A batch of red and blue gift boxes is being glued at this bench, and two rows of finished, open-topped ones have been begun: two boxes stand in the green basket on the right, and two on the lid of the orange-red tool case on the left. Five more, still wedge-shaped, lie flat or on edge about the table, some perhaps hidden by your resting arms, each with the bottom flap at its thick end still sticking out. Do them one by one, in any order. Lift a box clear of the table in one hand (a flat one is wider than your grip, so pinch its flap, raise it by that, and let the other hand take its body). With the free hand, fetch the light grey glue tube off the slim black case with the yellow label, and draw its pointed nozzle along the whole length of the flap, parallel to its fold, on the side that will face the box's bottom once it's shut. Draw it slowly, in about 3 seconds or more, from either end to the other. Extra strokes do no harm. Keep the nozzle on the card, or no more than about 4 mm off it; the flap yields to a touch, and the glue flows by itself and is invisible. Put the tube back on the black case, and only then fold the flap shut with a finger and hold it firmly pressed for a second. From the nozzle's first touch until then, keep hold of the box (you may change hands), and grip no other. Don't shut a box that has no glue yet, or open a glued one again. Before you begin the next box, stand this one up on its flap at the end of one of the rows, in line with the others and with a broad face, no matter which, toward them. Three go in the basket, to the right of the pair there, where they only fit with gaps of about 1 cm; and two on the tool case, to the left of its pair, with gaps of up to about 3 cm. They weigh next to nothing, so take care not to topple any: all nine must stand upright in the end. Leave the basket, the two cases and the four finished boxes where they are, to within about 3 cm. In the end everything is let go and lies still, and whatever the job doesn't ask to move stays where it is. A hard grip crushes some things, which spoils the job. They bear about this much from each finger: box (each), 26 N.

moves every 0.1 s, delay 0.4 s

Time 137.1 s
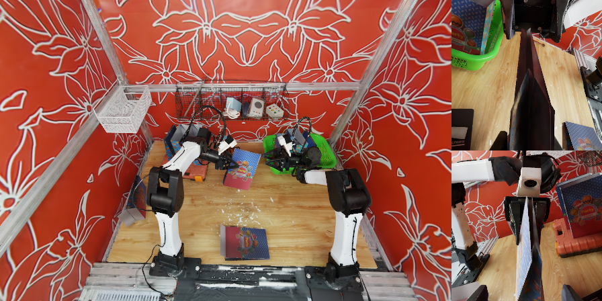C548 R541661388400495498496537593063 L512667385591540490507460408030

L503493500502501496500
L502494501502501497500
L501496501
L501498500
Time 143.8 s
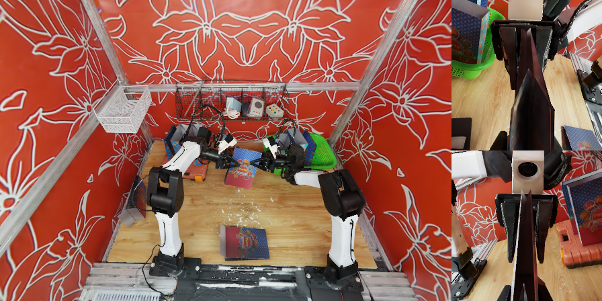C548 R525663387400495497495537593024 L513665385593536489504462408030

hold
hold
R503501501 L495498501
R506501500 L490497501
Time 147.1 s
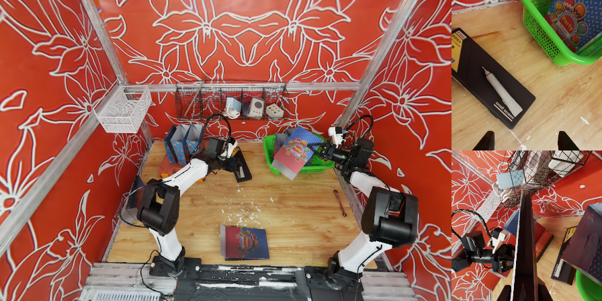C548 R589649399416502554534579550024 L512681398554568550581473448051

R506490504 L501517523501469512500
R506490504 L499518519500471511500
R505491503 L494517514500476510500
R503494502 L493515511500479509500
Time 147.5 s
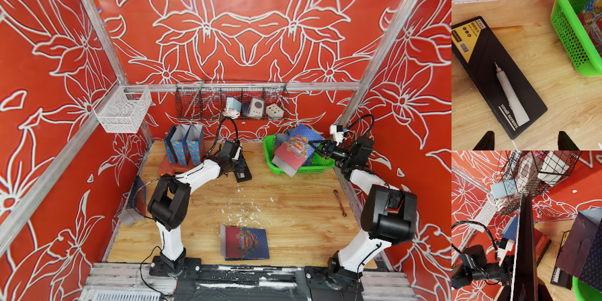C548 R590649401418502557534582547024 L516687401537573557592480466051

R501497500 L493512510500482508500
R500498500 L496511509500484508500
L497512507500486508500
L497512505500488507500
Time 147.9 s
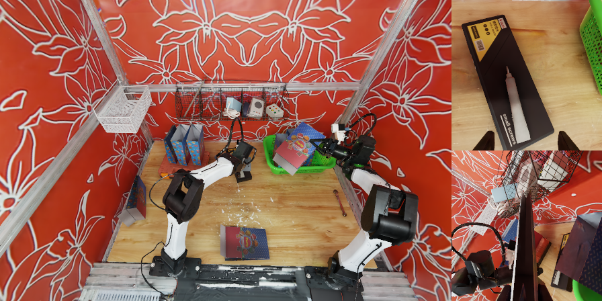C548 R591647402419502558535582546024 L519692406517576563599489488051

L496512504500489507500
L497512505500489507500
L497509505500491507500
L497508503501493506500
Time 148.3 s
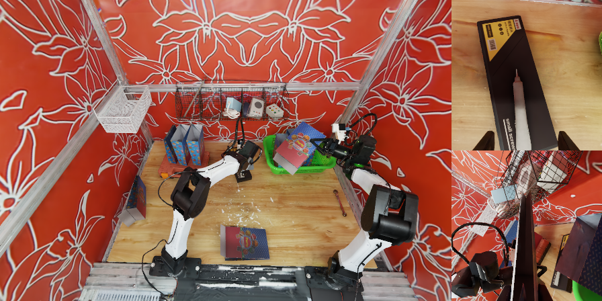C548 R592647402419502559535582546024 L520694408504577564600493502051

L495507501501495505500
L495506501501497505500
L496506502501497504500
L497506502501498504500
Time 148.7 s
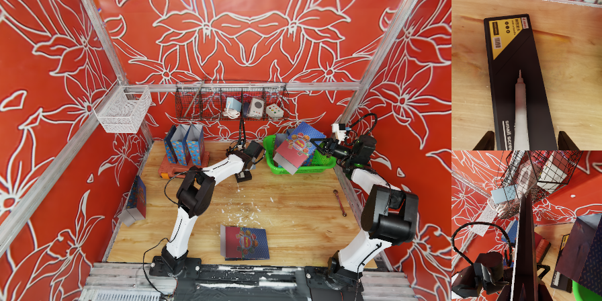C548 R592647402419502559535582546024 L520695409498578563600496508051

L498506502501498504500
L499504501
hold
L500497501
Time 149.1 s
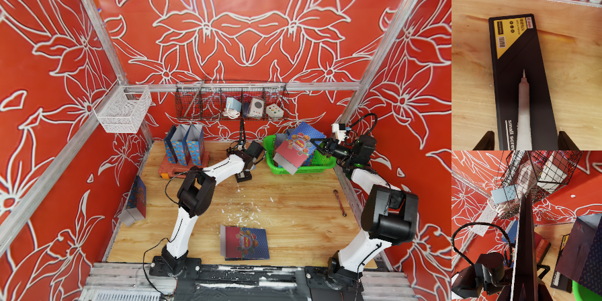C548 R592647402419502559535582546024 L519696409495577563599498511051

L500497501
hold
hold
hold
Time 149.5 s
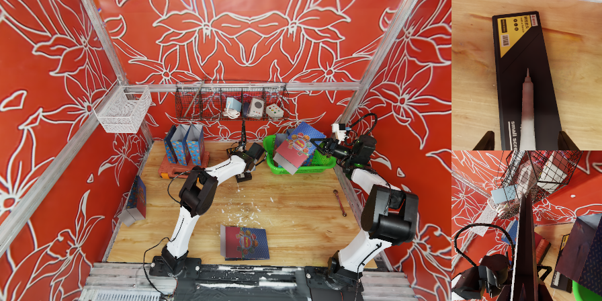C548 R592647402419502559535582546024 L519697409492577563599501512051

L500506504
L500512507
L500521512
L500526514
L500526515
L498518513500501499500
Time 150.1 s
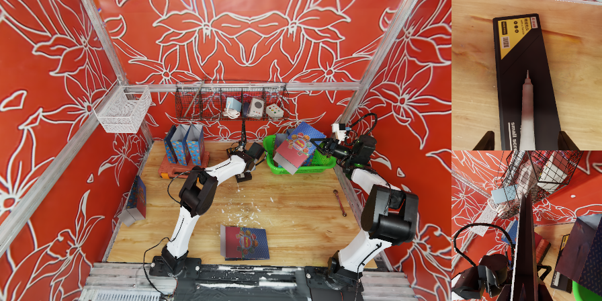C548 R592647402419501559535582546024 L519697410492577564599501512051

L498515511
L498513508
L499515506
L498517505
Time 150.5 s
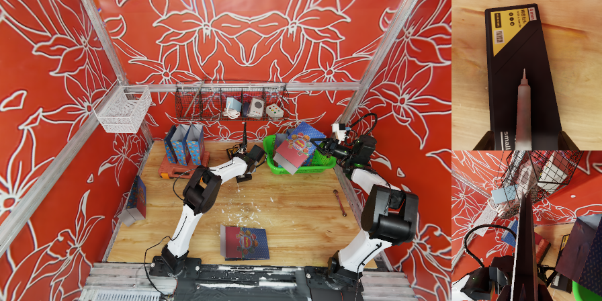C548 R592647402419501559535582546024 L519705412491577563599502512051

L497519503
L496521502498502500500
L495521501497502500500
L495520500497502500500
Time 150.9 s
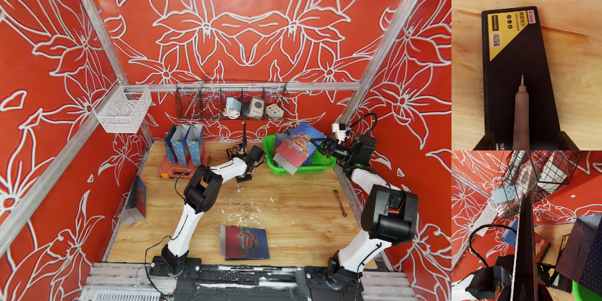C548 R592647402419501559535582546024 L520706414492576565599500512051

L496516501
L496514500
L496512500
L496512500
